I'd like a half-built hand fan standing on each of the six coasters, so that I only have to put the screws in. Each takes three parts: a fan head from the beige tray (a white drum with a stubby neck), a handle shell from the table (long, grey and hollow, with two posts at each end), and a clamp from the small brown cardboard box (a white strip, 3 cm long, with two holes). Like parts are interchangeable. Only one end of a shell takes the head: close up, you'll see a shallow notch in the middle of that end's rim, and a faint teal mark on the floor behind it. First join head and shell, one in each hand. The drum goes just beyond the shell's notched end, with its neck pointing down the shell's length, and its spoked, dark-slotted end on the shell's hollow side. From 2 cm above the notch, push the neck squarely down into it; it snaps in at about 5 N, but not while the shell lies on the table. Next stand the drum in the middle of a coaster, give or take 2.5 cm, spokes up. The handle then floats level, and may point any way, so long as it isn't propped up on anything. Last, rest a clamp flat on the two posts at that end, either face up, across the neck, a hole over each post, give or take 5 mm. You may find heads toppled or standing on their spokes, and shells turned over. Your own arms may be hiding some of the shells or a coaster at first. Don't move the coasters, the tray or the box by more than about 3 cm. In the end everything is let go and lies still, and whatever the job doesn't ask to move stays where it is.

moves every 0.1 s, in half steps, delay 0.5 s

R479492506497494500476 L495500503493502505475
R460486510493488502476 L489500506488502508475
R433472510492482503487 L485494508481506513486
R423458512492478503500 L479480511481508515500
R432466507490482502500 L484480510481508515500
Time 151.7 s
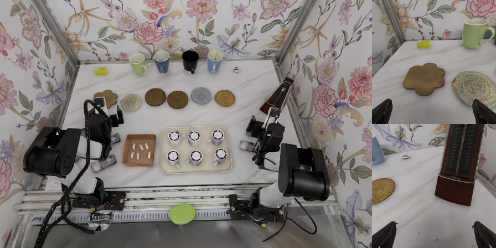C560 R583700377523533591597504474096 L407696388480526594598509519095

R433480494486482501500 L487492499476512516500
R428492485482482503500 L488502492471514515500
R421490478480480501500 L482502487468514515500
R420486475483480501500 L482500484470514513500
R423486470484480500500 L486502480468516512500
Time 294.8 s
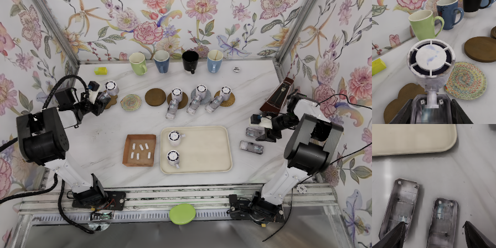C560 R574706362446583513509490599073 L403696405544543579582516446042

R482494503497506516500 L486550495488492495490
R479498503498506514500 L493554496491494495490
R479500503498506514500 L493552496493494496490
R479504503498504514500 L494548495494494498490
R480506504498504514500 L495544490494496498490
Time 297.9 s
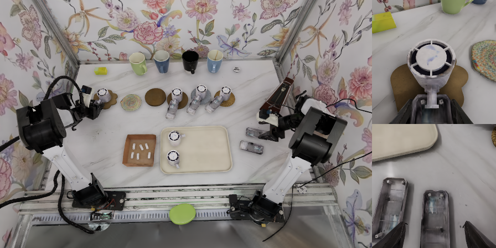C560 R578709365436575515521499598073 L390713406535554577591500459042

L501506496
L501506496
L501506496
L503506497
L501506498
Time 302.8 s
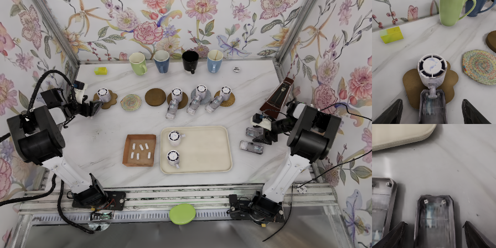C560 R575719366436575516522498597073 L389700402535553577591500459069

L501506498
L501506498
L501504498
L501504498
L501504498
L501506498
R501500498498500499460 L520494507491498498500
R501500498498500499460 L539482513484498494500
R501494498498500499460 L559468517477494493500
R503486500498500499460 L571454517474492493500
R503482500498500499460 L563450507474488493500
R503474500498500499460 L561448497474486496500
R503466500 L563452492471482496500
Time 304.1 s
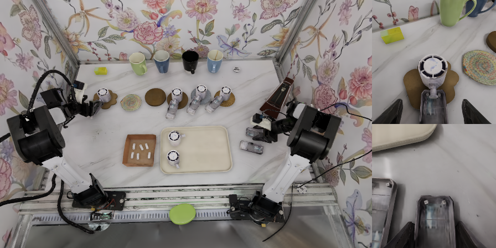C560 R574719366436575516522498597049 L389700403535553577591499459069

R504458501 L570458487469482496500
R505458504 L549468487474484499500
R503450508503502497490 L546476481476482500500
R502446510503504497490 L551482475475480502500
R501438511504506495490 L568480472473480503500
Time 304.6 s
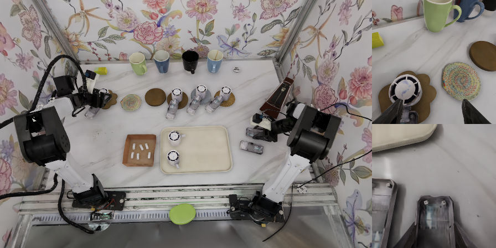C560 R574719366436575516522499597042 L404694407538561569591491459069

R502440513505506494490 L555474479482484503500
R502442515505510494490 L548474476485482505500
R503448518505514494490 L546478471482478508500
R501452520505518494490 L559480466481478510500
R503456518505514494490 L548476473488482508500
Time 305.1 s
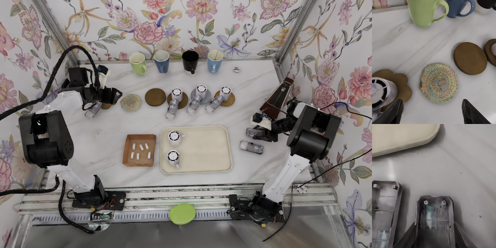C560 R574717365435575514522502597042 L418691405536571560592483464069

R500460518507514492490 L541478469489480509500
R500464518505516494490 L539480465488476511500
R498466520507518492490 L553480458488476514500
R501464520508516494490 L542476468492480512500
R503464521508516494490 L534476464495478512500
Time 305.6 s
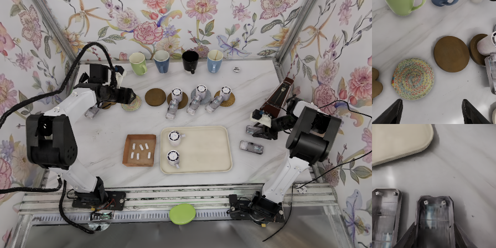C560 R573714367437576516528502596042 L434690400533579552593482469069

R501466523510518495490 L531476461497474513500
R499468523510520495490 L542478452497474516500
R500466521510516495490 L534476461499478513500
R502464525510516495490 L527474460504476514500
R503464527512518495490 L521472458505474515500
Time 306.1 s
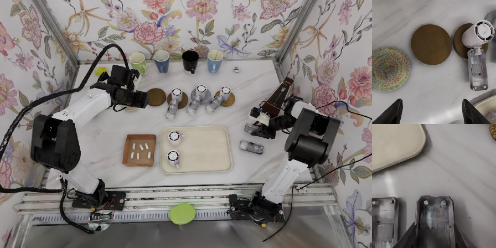C560 R572713368440577520535503594042 L447691393526585546595484475069

R500464527511520496490 L532470448508474518500
R501464523511516496490 L523470459507478514500
R502462528512516495490 L517470459512476513500
R502464528512518495490 L513472455517474515500
R500464527511518496490 L523472443518474516500
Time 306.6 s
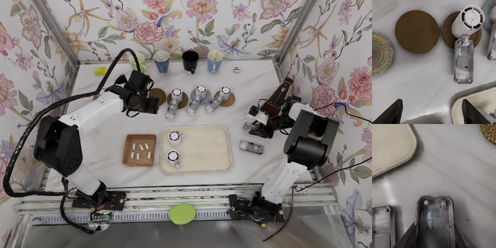C560 R570713370442578524543503590042 L458691385517588544598490482069

R503462527513516498490 L515474452516480512500
R505466528513516498490 L506480454519476512500
R502468528514518499490 L503484454525474511500
R499470528515518498490 L512488441529476512500
R502466528515516498490 L504492450525482511500
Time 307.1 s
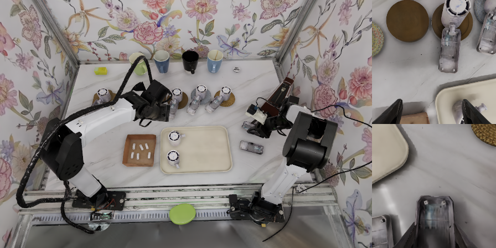C560 R569714371445578529550504586042 L469690375508588547599497487069

R505472531517512496490 L493502459527480508500
R508480531517510496490 L485514466529478507500
R506488527514508496490 L492520461530482505500
R507488525514508496490 L500514463530486502500
R507488525514506496490 L496506478530486499500
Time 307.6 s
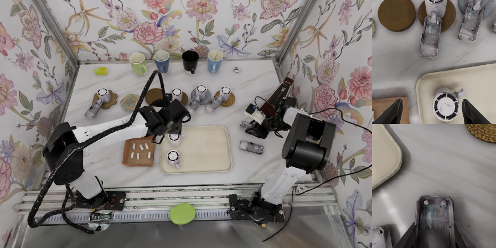C560 R567715372446578533558505582042 L480690362504584554599502490069

R508490521511504496490 L491506486527486500500
R508490521511502496490 L484508491524486503500
R507490519510502498490 L483506493521488503500
R507492517510502498490 L484506494520490504500
R505492515507502498490 L481504494520490504500
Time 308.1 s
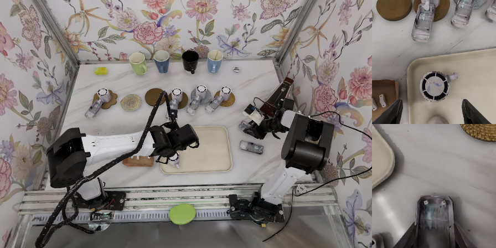C560 R567717373448577537561503579042 L483695352501578563600504493069

R505492515507502498490 L483504495519490506500
R507494514507502498490 L481504494519492506500
R507496514507502498490 L481504497516492506500
R507494514507502498490 L479502500515492508500
R507494514507502498490 L478498504515492508500
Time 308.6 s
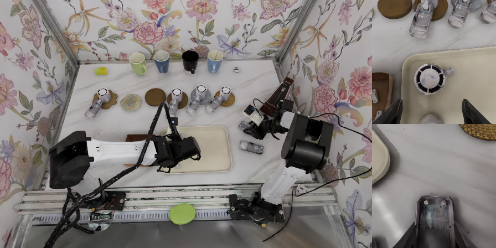C560 R567718374449577538561502579042 L485698348502573569600501496069

R507494514505502497490 L476496506513492509500
R507494514505502497490 L476496506512494508500
R507494514505502497490 L476496506511494509500
R506494511 L475496504511494509500
R505494507 L478494504511494509500
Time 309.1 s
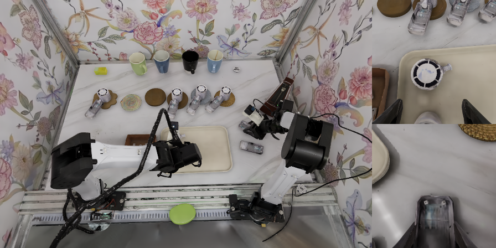C560 R567718374449576539561501579042 L486699346503570571600500497069

R502494504 L480496504508496509500
R502494501 L486496504505498507500
R502494501 L490498502
R500494500 L496500502
R500494500
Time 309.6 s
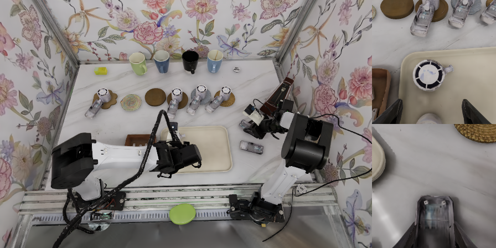C560 R567718375450576541562499579042 L485699347501568573600501498069

R500494500
R500494500
R500494500
R500496500
R500496500
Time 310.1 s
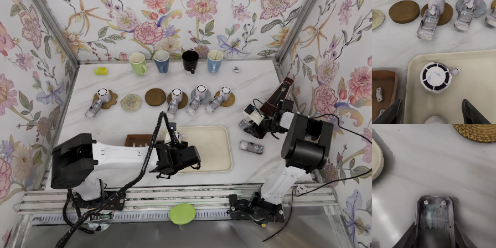C560 R568718376450576541562499578043 L483699347498566575600504500069

R500496500
R500496500
R500496500
R500496500
R500496500
R499496502
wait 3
R499500502502500501528
R499502502502500501528
R499502502502500501526
hold
R504480498
R510460495
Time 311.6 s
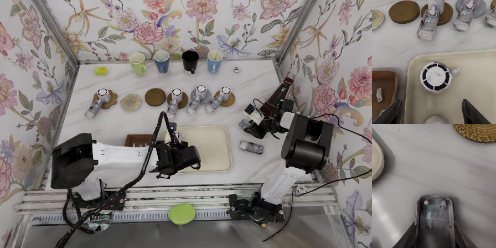C560 R568718375450576541562499578043 L483699347498566575600505499069

R511446496506500508500
R507440501512500516500
R499462504516500524500
R489482506517498529500
R482496508519498530500
R479504506520498531500
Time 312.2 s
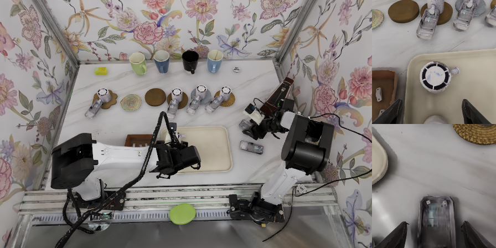C560 R568716375450576541562499578069 L483699347498566575600504499069

R481508507522498533500
R486506507517498526500
R492508506510498519500
R496506505505498512500
R497510500502500510500
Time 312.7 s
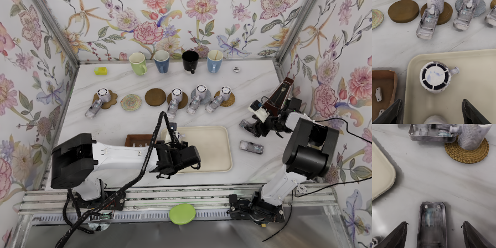C560 R568709376443566548563497578069 L483699347498566575600504499069

R500514497499500510500
R500514497498500509500
R500516494496500507500
R498510496
R498504496
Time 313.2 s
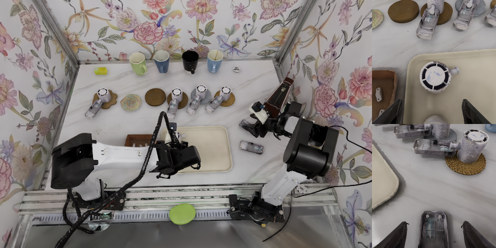C560 R565708378437556553562496578069 L483699347498566575600504499069

hold
hold
hold
hold
R493514505498504499500 L503512518500498500500
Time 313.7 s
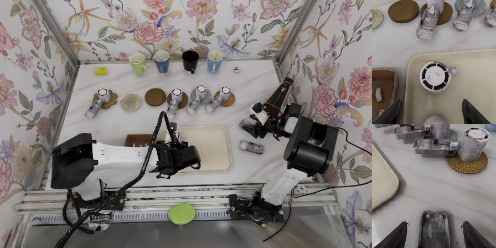C560 R565709377435554553562499578069 L483699347498566575600504499069

R488526508500508500500 L507522535500496500500
R488526508498508499500 L507524535
R491524513500506497500 L505532537
R495518517502504494500 L506530529
R498520517502504494500 L505528528
R498522511500502494500 L502530525499500502500
R498520511500502494500 L498530520
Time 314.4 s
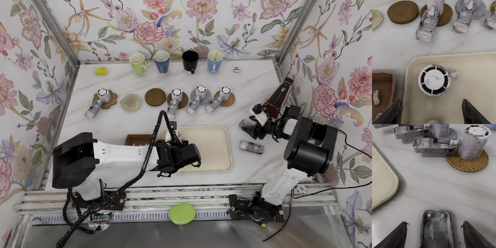C560 R565712377435554554564500577069 L483700349497566575600503500069

R499516510500502494500 L497530516
R498514509501502493500 L495530514
R498516506500502494500 L492532515
R498518506498502493500 L491534513
R500514506498502493500 L489530509
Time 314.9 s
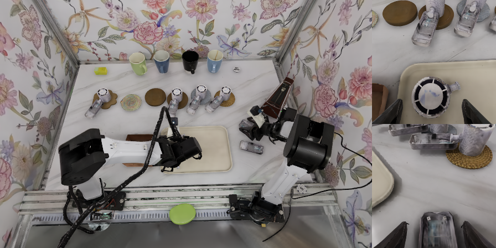C560 R564715378435552555565501576069 L484703355498566575600502501069

R500510506498500493500 L487528502498500506500
R500508506498500493500 L487526499498500506500
R500508506498500493500 L487524499498500506500
R500508506498500493500 L487524499496500507500
R500504506500500494500 L486524498496500507500
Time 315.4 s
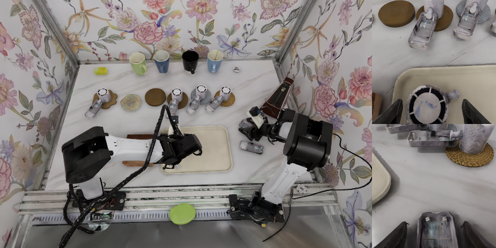C560 R563717378435552556566501575069 L485704358498565576600501501069

R502504504 L489522498498498506500
R503504503 L491516498
R503504503 L497506500
R504504501
R503504500
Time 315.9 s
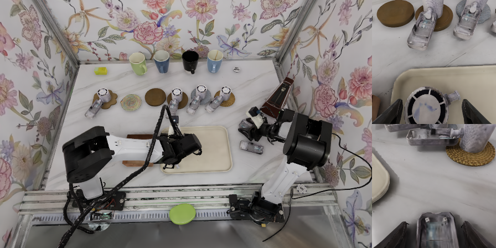C560 R563718378436553556566500576069 L485705359498566576600501501069

hold
hold
hold
hold
hold
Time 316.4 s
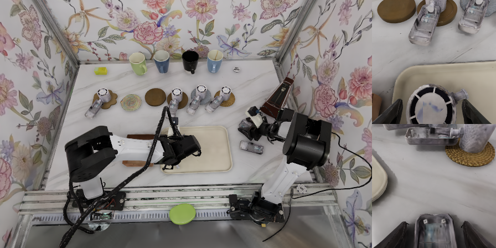C560 R563718379437554556565499576069 L484708358496566575600504501069

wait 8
R498502499498500499460 L500498500500500500460
R500502497497502500460 L500498500500500500460
R500502497497500500460 L500498500500500500460
R500502497497502500460 L500498500500500500460
R500502497499502502460 L500498500500500500460
R500502497500502500460
R501478498 L501486498
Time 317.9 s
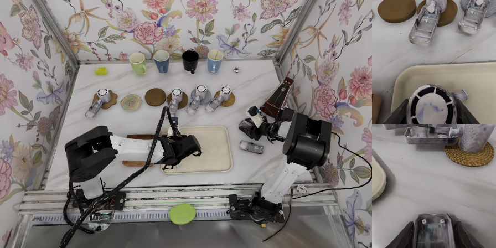C560 R563718379437554556565498576047 L484708358496566575600504502052

R500456500 L503474497
R494422498501496498490 L504454495
R487386497508492497490 L507438495
R468386494524478491490 L511416491504502495490
R450402488536466486490 L513404485507504495490
R436440476540456485490 L511404475515508495490
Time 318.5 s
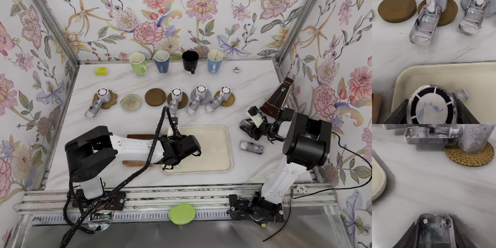C560 R563718379437554556566499575042 L484708358496566575600504502053

R434462472542454486490 L513408467522510496490
R434472466544452486490 L510420464528512495490
R433466468549452487490 L508430464532510496490
R427456471553450488490 L501442466534510495490
R424450471555448489490 L505446467535510493490
